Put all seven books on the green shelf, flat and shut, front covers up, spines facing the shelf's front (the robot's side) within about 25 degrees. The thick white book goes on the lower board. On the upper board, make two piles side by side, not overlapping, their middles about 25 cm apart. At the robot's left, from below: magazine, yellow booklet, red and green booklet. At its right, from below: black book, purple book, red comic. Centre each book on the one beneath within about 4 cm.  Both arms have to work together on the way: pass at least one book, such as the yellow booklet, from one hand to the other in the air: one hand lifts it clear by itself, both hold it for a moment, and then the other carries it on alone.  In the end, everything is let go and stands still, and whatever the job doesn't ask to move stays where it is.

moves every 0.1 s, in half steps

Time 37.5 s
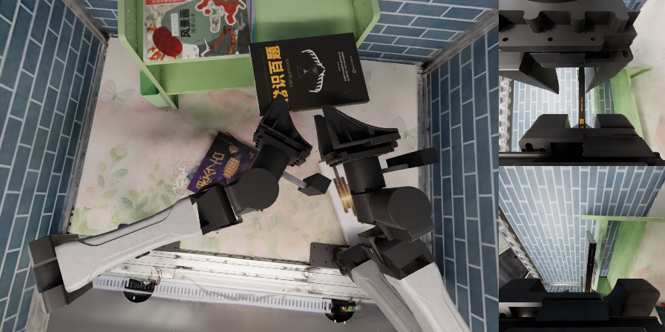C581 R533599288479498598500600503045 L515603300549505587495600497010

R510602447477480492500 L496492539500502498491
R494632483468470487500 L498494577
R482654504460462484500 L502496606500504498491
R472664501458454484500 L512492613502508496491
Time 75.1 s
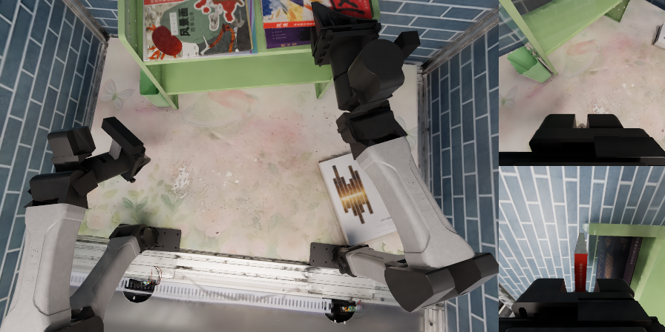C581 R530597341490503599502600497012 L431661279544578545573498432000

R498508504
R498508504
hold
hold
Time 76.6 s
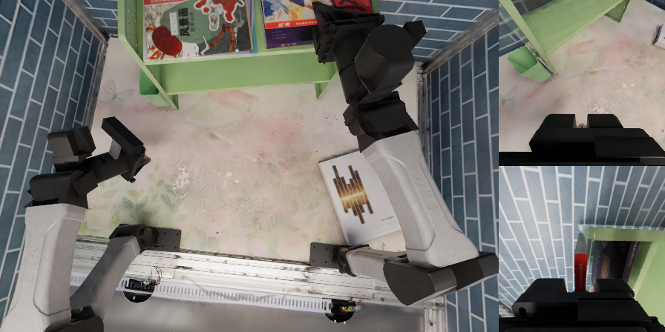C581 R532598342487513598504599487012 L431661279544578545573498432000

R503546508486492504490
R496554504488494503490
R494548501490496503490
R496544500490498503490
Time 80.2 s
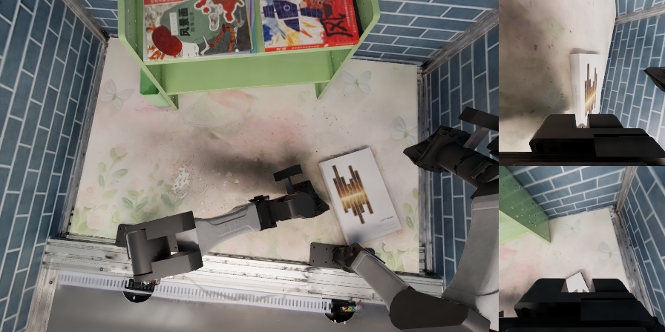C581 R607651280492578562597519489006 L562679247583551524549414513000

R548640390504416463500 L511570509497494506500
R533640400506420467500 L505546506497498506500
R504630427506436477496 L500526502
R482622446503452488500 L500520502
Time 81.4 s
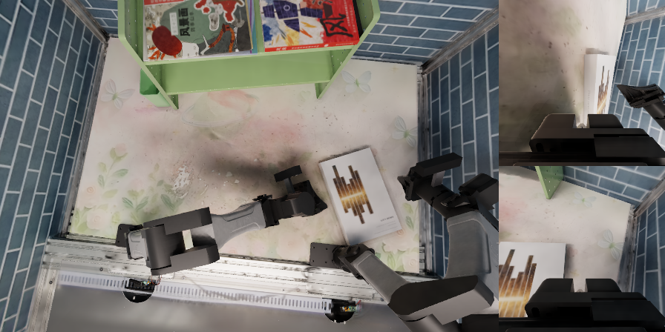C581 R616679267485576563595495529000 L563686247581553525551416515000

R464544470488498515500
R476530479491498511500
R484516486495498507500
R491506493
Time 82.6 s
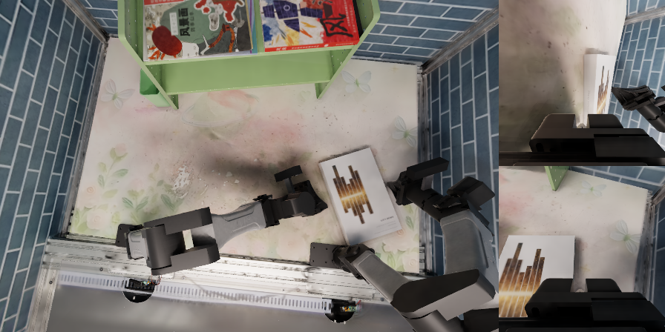C581 R611685263479578559595503531000 L564686248581553525551415515000

R481506492 L523502508
R490494499 L517502506
R492490501 L511504505
R488490501 L508506503
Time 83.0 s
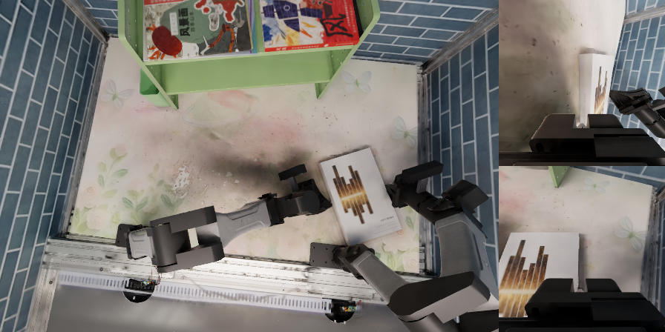C581 R610686262479578559595502531000 L567686248581553525551415515000

R484490500 L508506503
R482492500 L508506503
R478494500 L511506505
R476494501 L511504505
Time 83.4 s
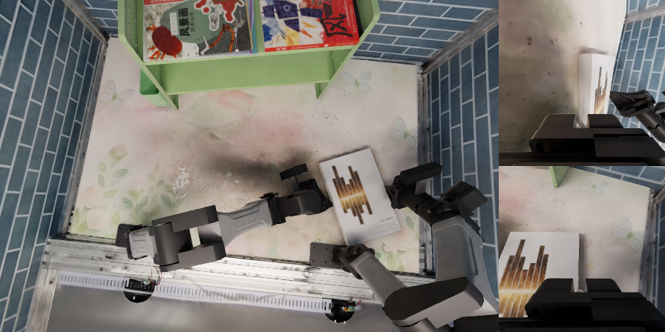C581 R609685261482578560595500530000 L567686249581553524551415515000

R476494501 L510504503
R476498501499502506500 L510504503
R476502501499502508500 L510500503502498498514
R476502501499502508500 L512496503504498496510
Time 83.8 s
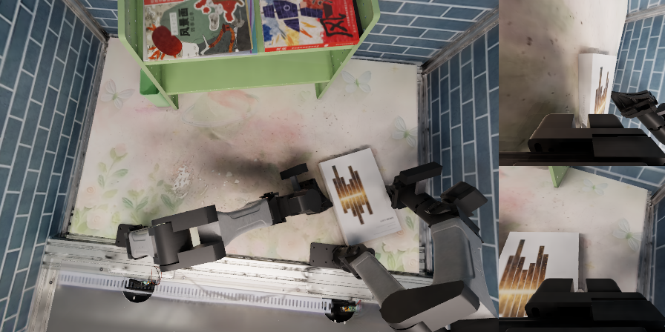C581 R610685261483578560596498530000 L567686249581554524552416515005

R474502501499500508500 L513492505503498494520
R472500501499500510500 L515484504505498489512
R474500501501500510500 L523472508505498489518
R468502501500500514500 L529464509505498489513
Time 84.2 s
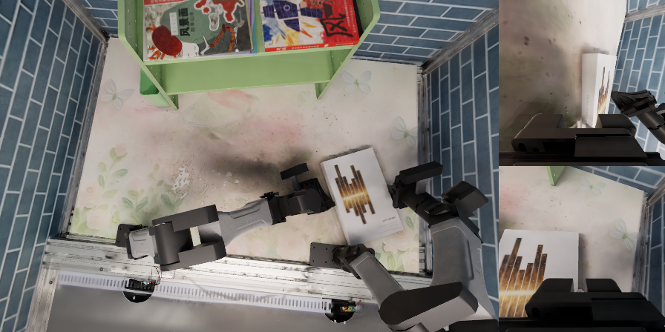C581 R611684262487579560596494529000 L568686249582553524551415515019

R466502502500500514500 L529452509506498485511
R462504500500498516500 L529440509508498479508
R462504500500498516500 L531430509509498475508
R462504500500498518500 L533418510511498471507
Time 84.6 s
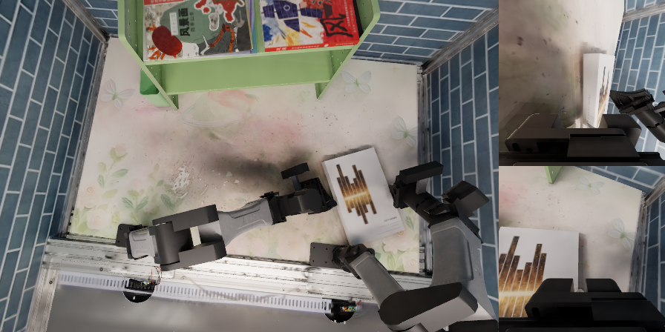C581 R612684261488579560596493528000 L568685249582552524550414514023

R460502500502498518500 L533408510510496467505
R458502503502498520500 L533398510510496463505
R456502503502498520500 L536390512510496459505
R454504501502498522500 L538388512510496459505
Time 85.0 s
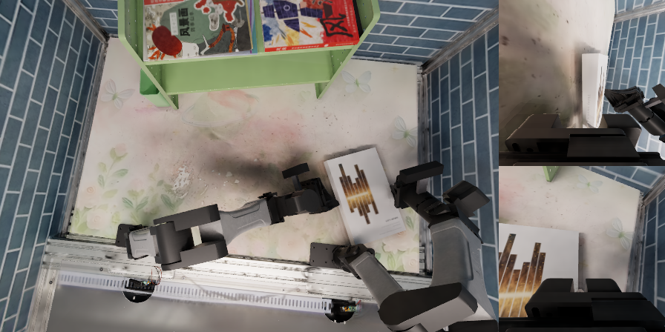C581 R613684261491580559596491528000 L570682249586544525543410510023

R452502501503496524500 L538390512510496459505
R446504502503496526500 L536394512510496461505
R442502502503496528500 L534402512510494461505
R438502503503496530500 L530412513508494465505
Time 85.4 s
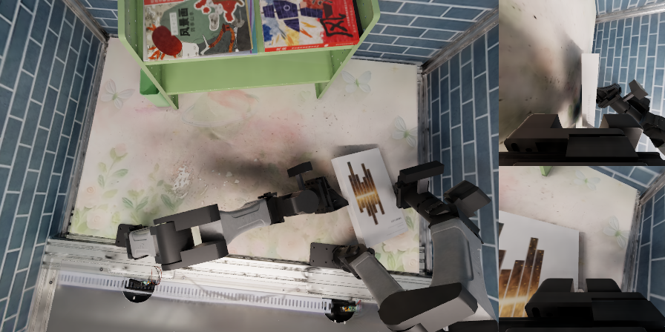C581 R615684261494581558595487527000 L573673250592529525528404506025

R434502505505496532500 L528426513507494469500
R434502507505494532500 L526440513507494473500
R447502510505494532500 L526446515507494475500
R462500516507494531500 L528450515505494475500
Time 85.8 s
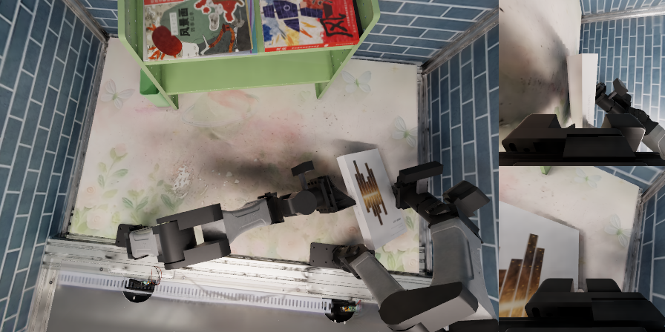C581 R614686260492582557596490527000 L576667250595516526516401503026

R474498521507494529500 L526458515504492481513
R491486529511494525500 L522470516503492488513
R491486529512494519500 L515480512501494494516
R497486526511496511500 L515476510503494492508
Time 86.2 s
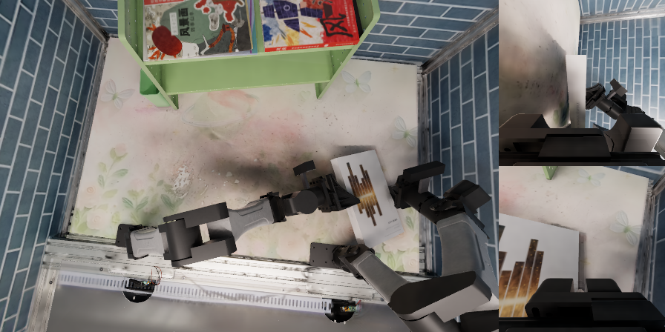C581 R612686260483581557596501528000 L577669251595516527516401503050

R496486523511496507500 L515456508503496488500
R500488522509496505500 L515442508504496483500
R502488522508496503500 L517432508504496481500
R502488520508496503500 L517432508504496481500
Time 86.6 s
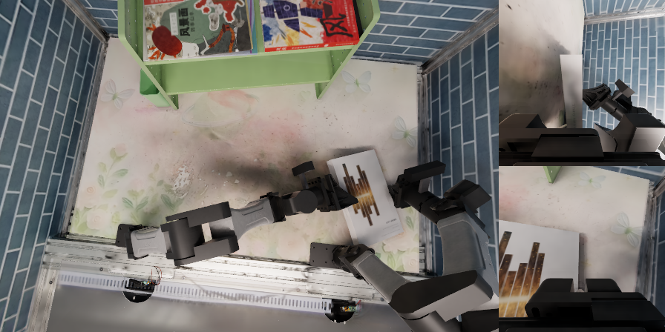C581 R612686261482580557596502528000 L577672251595518527517402504051

R502488518508496501500 L517430508504496481500
R502488518508496501500 L517432506504496483500
R502488516508498501500 L513440507502496486500
R499490512506498501500 L508456503503498490500
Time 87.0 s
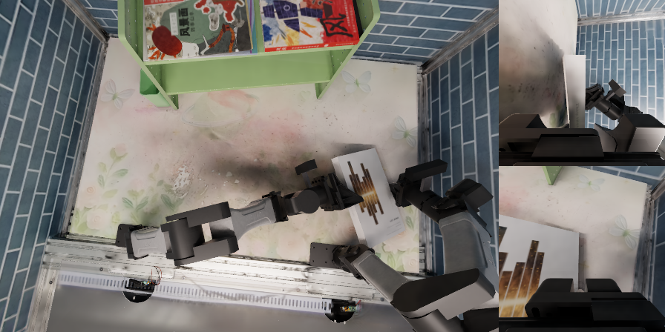C581 R613686262482579558596501529000 L579667252595512529512401502051

R495492509 L502470500501498494500
R494494505 L500480498
R494496503 L498482500
R494498503 L498482500
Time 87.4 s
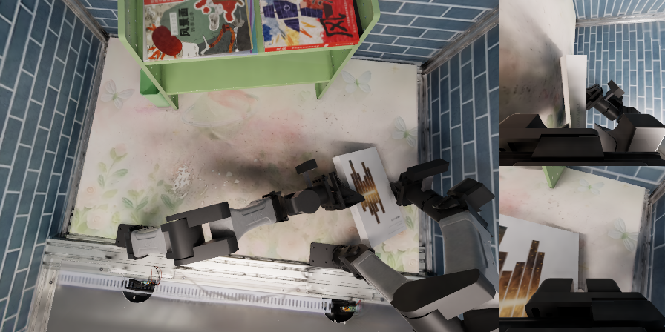C581 R613685263481578560596500529000 L579666253595511530511401502051

R496498500 L498482500
R496500500 L498484498
L498484498
L498488498
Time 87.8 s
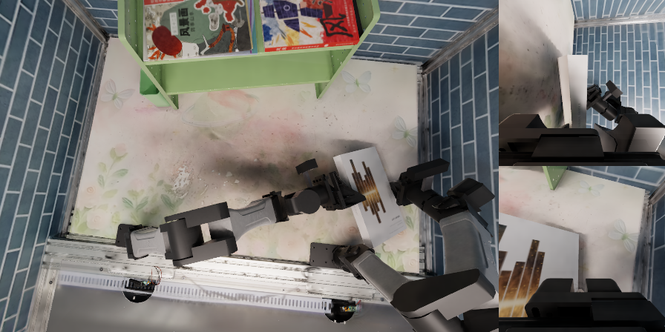C581 R613685264480577560595501530000 L579664253595510530510401502051

L498494498
hold
R502502496 L500508496
R502502496 L500508496
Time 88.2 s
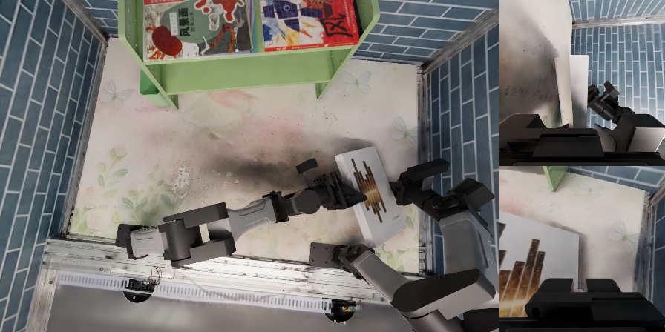C581 R612685264480577561595501530000 L579663253595509531509400501051

R502502496 L500508496
R502502496 L500508498
R502502496 L498508498
R502502496 L500508496
R502500496 L500508496
R502500496 L500508498
R502500498 L498508498
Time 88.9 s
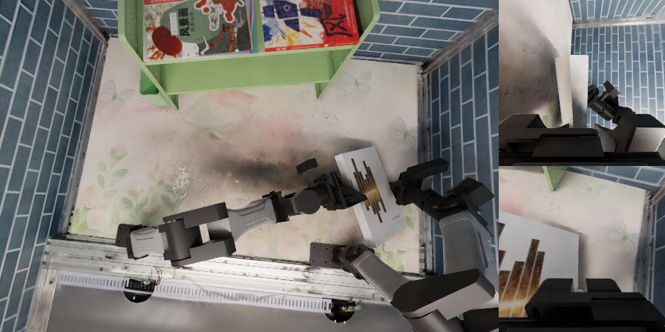C581 R612685264480577560596501530000 L579663253595509531509400502051

R500500496 L508512501497502510500
R498500496 L519518506494502521500
R498502496 L529512509493500525500
R493504495 L537490510494500519500
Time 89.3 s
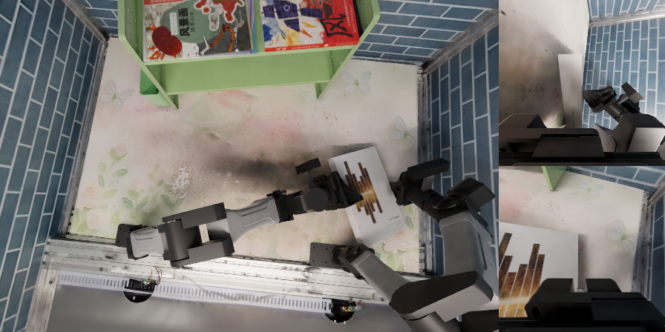C581 R613684264481578560596500529000 L580671253591529529528404507051

R491506493 L546472513495500513500
R487508493 L550472513495500511500
R483510494 L548484513495500513500
R477510492499498506500 L550498515494500515500
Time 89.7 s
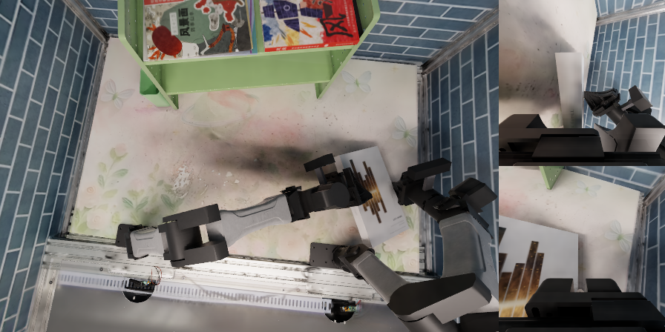C581 R614684264485578560596497528000 L585667254587542528540409511051

R473510493499498508500 L550514517494500517500
R471510495501496510500 L548528519492500519500
R470510497501496512500 L538532516495500513500
R468508500503496512500 L528528515
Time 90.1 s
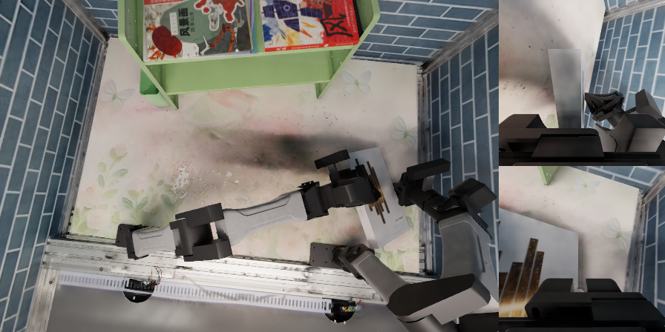C581 R615684263487580559596496527000 L589667255582552525550415514051

R468508500504496514500 L520528514
R466506500504494514500 L517528512
R468504501504494514500 L513530513500498498486
R468504503505494513500 L511532513500498498486
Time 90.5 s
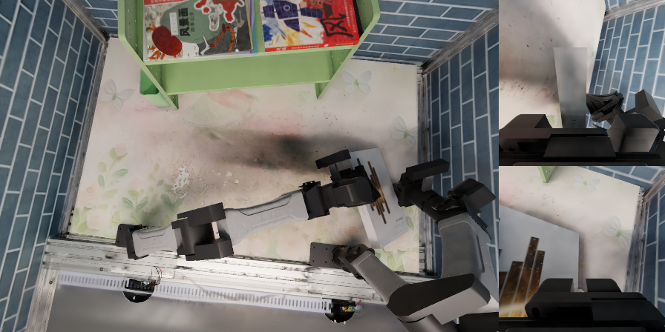C581 R615684262487580558596495527000 L590667255582551525550414514038

R466502504505494513500 L505528510500498498477
R466502504506494515500 L499528508500498500485
R489498511506494515500 L497532508498498502471
R512496519504494516500 L497524508500498500477
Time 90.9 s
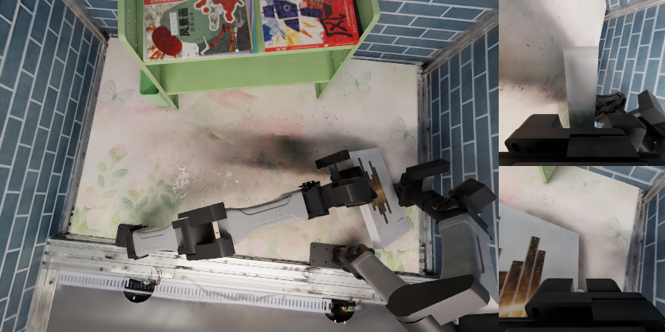C581 R615684262486580558596497527000 L590668255582552525550414513023

R524478521506496515500 L490504535501496492478
R535460524507496507500 L481482562504492485478
R543448523508496501500 L451458566506490479490
R547444525508496499500 L421442565510486477490
